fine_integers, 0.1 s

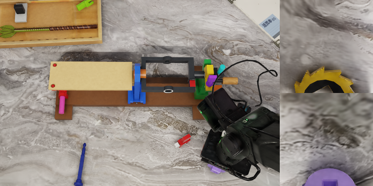R 154 -205 17, -1 0 -100, -40 -92 0, 40. L 312 482 16, 25 5 -97, 21 -98 1, 88. Camera -4 -6 834, 36 -2 -93, 1 -100 3
15431,-20533,1686,-30736,6453,165,3961,31214,48180,1646,-30792,-3218,-3971,8767

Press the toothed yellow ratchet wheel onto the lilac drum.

15431,-20540,1705,-30731,6476,163,0,31364,48334,1537,-30754,-3287,-4047,8722
